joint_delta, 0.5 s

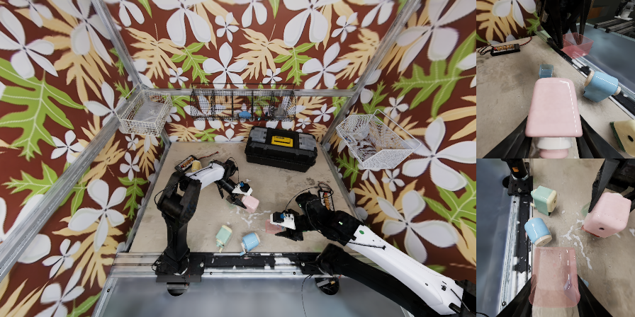R joints 39 49 36 -44 -28 -36, 118 -101 137, 6 66 -75, 100 -9 0, 53. L joints -28 115 79 -62 61 99, 238 17 111, -48 -74 -47, -84 54 2, 54. Camera -44 63 795, 63 0 -78, 0 -100 0

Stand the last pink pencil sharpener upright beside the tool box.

R514508519489508514459 L483219276724495183459
